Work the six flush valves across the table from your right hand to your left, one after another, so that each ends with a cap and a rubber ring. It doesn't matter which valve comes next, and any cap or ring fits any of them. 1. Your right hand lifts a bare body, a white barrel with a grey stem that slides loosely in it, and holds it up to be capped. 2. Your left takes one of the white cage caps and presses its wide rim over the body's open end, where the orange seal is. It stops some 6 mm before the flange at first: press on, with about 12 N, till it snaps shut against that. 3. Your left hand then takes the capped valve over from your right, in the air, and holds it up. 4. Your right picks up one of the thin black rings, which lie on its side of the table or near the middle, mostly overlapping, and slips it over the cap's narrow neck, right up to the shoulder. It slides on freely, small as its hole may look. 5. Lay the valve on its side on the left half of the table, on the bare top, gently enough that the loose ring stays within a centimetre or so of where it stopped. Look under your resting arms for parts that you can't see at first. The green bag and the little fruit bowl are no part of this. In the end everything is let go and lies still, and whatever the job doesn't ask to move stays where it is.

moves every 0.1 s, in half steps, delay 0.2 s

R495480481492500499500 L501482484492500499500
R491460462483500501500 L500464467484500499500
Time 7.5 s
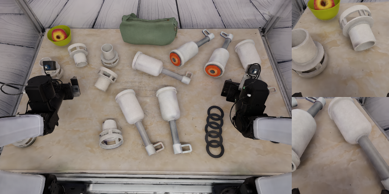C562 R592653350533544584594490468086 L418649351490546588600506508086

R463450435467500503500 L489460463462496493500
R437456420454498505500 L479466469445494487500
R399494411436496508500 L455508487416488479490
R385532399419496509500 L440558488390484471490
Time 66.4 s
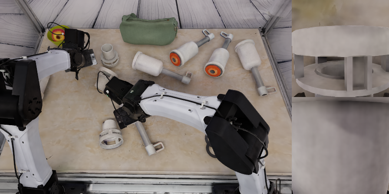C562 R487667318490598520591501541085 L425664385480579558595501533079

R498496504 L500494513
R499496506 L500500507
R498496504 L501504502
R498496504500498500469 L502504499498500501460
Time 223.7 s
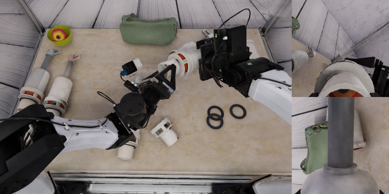C562 R542623359483563576519578440071 L515614336552490585545419463051

R469490486499484508490 L480496480498492511490
R486492491498490504490 L492502489500496507490
R490494493500492503490 L496504491
R492492493498494501490 L497504492
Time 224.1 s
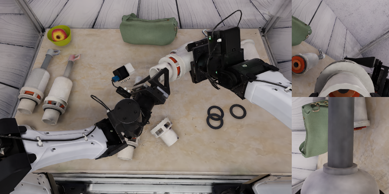C562 R534622357473563573520578440071 L510612331546494589552421468051

R494492495 L498504491
R494494495 L498504491
R494494495 L498506491
R494494495 L498506491
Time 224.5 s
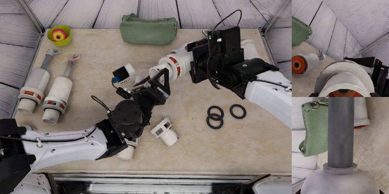C562 R534622357472563572520578440071 L510612331545494589552421468051

R494494495 L498506491
R494494495 L498506491
R494494495 L498506491
R494494495 L498506491
R494494495 L498506491
R494494495 L498506491499502506526
R494494495 L498506491499502506526
R498494497 L498506491499502506519
R529488518508514497490 L500502493
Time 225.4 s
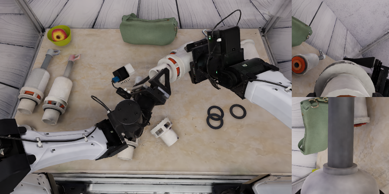C562 R531623355468564570522577440071 L510612331545494589552421468065

R529488518508512497490 L498502494
R529488518508514497490 L498502497
R525488516508512497490 L483498478500500500510
R522492516506512498490 L471494459500498497510
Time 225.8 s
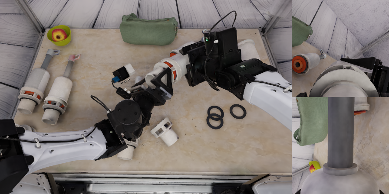C562 R529623353465564568524576440071 L510612331546495589553422468075

R518496514505510496490 L464490442502496496506
R513498513503508498490 L464486437504494495500
R507498510504506499490 L467494447502494496500
R503498508 L468500459500492497500
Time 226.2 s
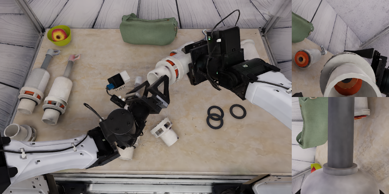C562 R531622354467564570523577440071 L507613323548496588553422467085

R501498504 L483512468484514495500
L495526471465538494500
R499506498 L498530461445564487500
R499506498 L499536453429582483500
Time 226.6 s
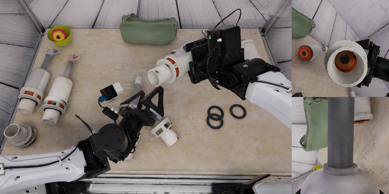C562 R532621355469562572522578442071 L503613316551498586552421467085

R475500494513484507490 L500536444424590483500
R452494489528468514490 L504534436423596481500
R426498469539446521490 L505526434424596480500
R406492453545430523490 L503504435428596475500
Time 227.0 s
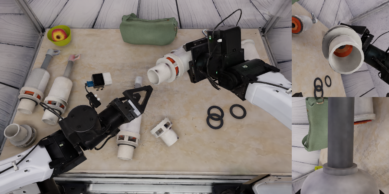C562 R531621356467559573521580444071 L497612313575510565533409475085

R402484441543424527490 L498478441434594470500
R402474434540420530490 L493468448439592469500
R404456427535420533490 L490470470453570475500
R408444422529420535490 L490470490470548480500
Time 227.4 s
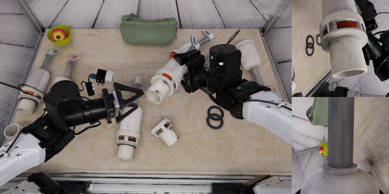C562 R521624349443545569524589462071 L493615310595517527517402500085

R425450434521436527490 L495470496486528485500
R444466450513452520490 L500472500496516491500
R465488464506468511490 L503476500501510492500
R475502474502478506490 L505478506504506495500
